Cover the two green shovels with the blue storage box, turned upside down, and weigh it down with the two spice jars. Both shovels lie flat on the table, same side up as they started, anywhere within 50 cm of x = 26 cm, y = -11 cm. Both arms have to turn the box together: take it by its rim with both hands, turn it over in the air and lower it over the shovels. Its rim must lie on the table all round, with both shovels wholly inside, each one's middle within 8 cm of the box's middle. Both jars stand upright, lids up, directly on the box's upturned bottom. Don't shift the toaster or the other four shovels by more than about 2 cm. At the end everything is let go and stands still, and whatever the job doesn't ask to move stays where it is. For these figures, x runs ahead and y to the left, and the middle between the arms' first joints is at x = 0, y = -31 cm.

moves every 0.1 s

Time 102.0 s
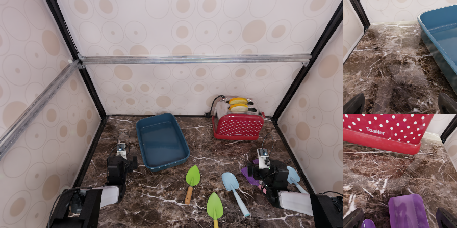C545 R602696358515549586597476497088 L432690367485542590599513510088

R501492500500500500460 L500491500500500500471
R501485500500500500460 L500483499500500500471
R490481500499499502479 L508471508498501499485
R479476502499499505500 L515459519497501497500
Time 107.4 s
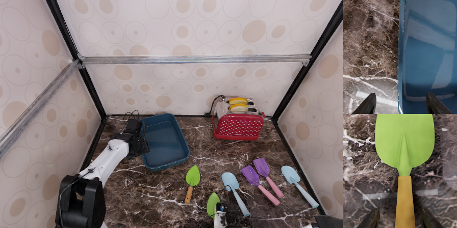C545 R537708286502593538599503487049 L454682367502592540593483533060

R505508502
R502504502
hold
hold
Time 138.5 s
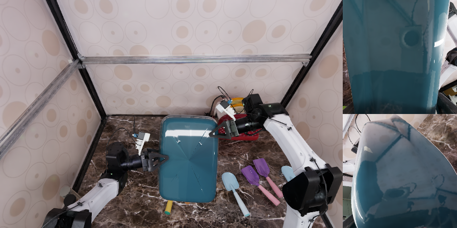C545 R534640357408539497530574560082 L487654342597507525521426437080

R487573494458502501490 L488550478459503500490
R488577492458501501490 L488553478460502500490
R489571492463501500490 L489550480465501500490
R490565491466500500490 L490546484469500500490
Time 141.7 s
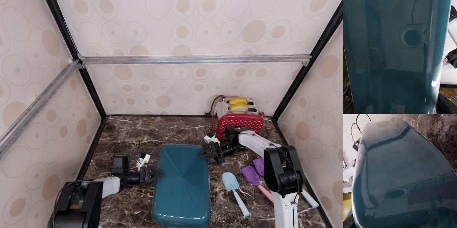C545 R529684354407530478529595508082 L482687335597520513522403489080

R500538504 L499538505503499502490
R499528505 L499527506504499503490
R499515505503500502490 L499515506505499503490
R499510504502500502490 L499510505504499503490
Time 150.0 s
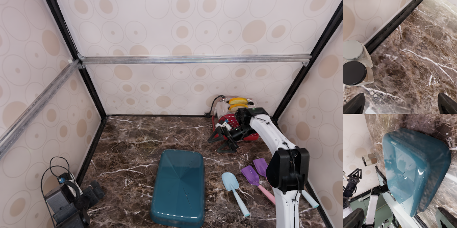C545 R543670364419556485558582495087 L409670312467569564581485557087

R498488499503500502500 L462531453487473512500
R499490499 L468524463489478510500
R500494500 L480518477492487505500
L489515486494492502500
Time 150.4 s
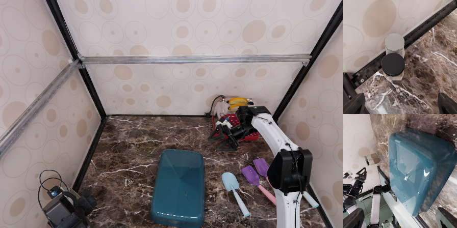C545 R542666363418555486556583497087 L400674303448567553569497572087

R500504501 L494514491494495499500
R500506501 L497514493495496498500
R500506501 L498515493495497497500
R500505501 L499515493495497497500
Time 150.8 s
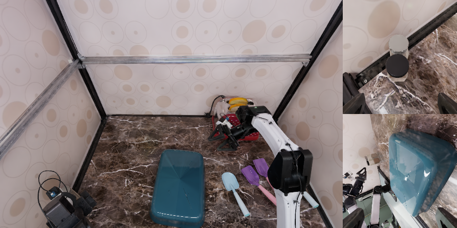C545 R542666363418555487556583498087 L399675302446567551568499574087

R500505501 L500514495495498497500
R500505500 L500510496496498497500
R500504500 L500507497498499498500
R500504500 L501504498
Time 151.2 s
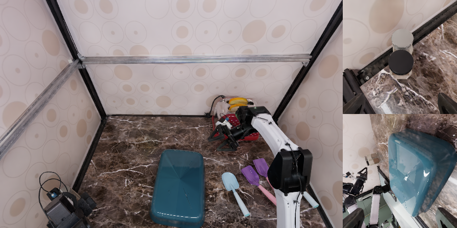C545 R542666363418555486556583497087 L398677301446569548566500575087

R500502501 L502502500
R500502501
R501502501
R501502501
R500502501
R500502501
R501502501
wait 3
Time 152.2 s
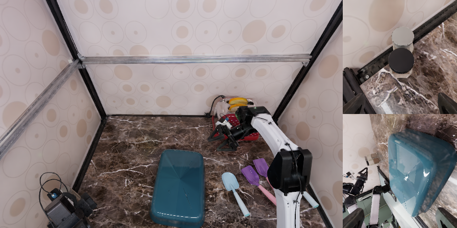C545 R542667363418555486556583497087 L399678301446570547566500575087

hold
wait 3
L495505504
L491511508
L480525517
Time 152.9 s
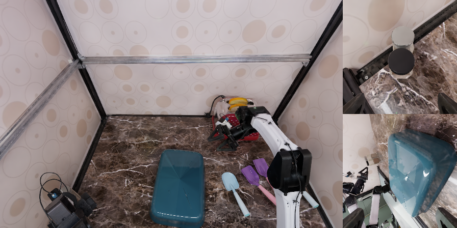C545 R542667364418555486556583497087 L398680302447571547566500575087

L470536525
L467533527
L466523528504500505500
L469505525507500508500
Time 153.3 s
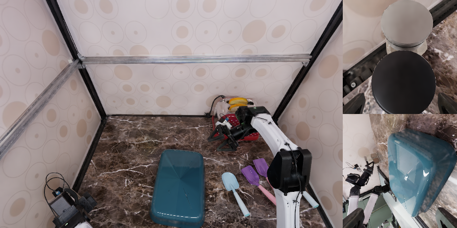C545 R542667363418555486556583497087 L392695307452577542566500575087

L474499521507500508500
L481495515506500508500
L487496511505500506500
L492497507503500504500
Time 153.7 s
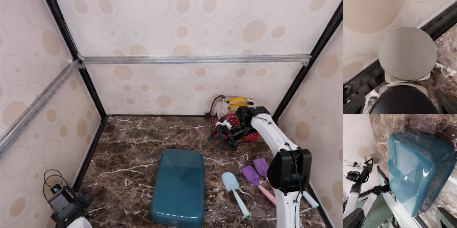C545 R542667363418555486556583497087 L387695311448572545566500575087

L495499504502500502500
L497499503
L498500502
L498501502
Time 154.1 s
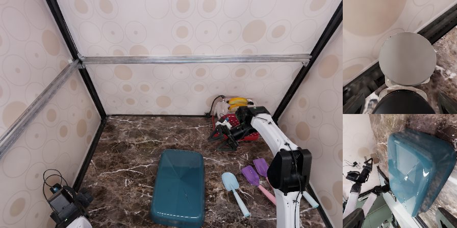C545 R542667363418555486556583497087 L386695312447572546566500575087

L498501501
L498501501
hold
hold
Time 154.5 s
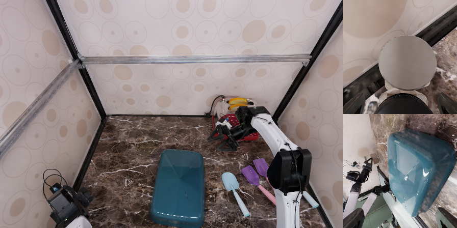C545 R542667363418555486556583497087 L386695312447571547566500575087

hold
hold
hold
L501500500500500500460
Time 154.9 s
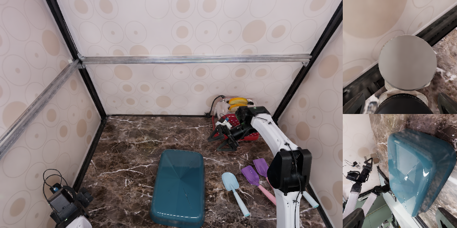C545 R542667363418555486556583497087 L386695312447571547566500575078

L501500500500500500460
L501500500500500500462
L500500500500500500481
L500499499500500500487
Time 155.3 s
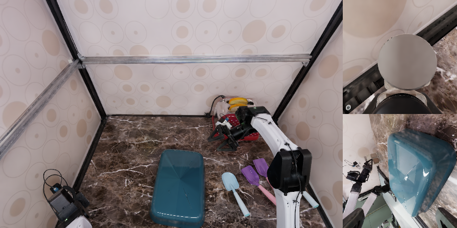C545 R542667363418555486556583497087 L386695312447571547566500575043

L500500499500500500487
L500499500500500500487
L503492498
L505485495
L516480497501503500490
L525475503503506501490
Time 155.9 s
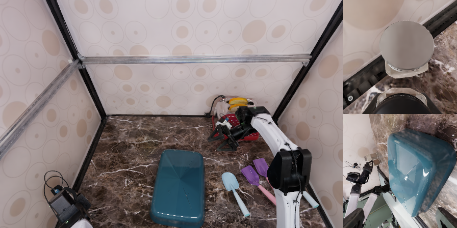C545 R542667363418555486556583497087 L390694310449573546567500574043

L537472524507513501490
L547474541509520500490
L552473553508526499490
L551468557508528500490
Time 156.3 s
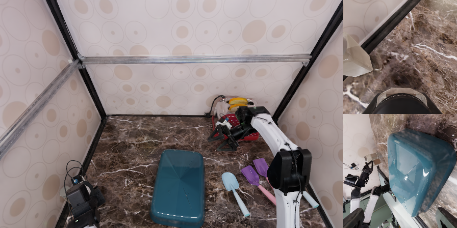C545 R542667363418555486556583497087 L408691321467571562585494553043

L551459557508529502490
L553454557508531503490
L559450551508532503490
L564450546508533503490
